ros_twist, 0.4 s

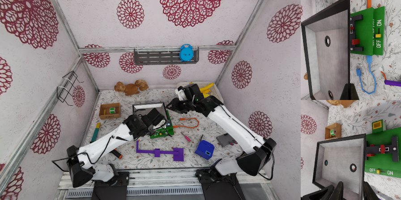R 311 -50 291, 40 61 -68, 9 -77 -63, 28. L 239 65 246, 59 -16 -79, -80 -5 -59, 2. Camera -121 67 881, 64 -1 -77, -3 -100 -2

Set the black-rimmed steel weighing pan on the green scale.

right_twist: {linear: {x: -0.001, y: -0.001, z: 0.001}, angular: {x: -0.01, y: 0.01, z: 0.01}}
right_gripper: {position: 0.028}
left_twist: {linear: {x: 0.001, y: -0.001, z: 0.001}, angular: {x: 0.00, y: -0.01, z: 0.00}}
left_gripper: {position: 0.000}
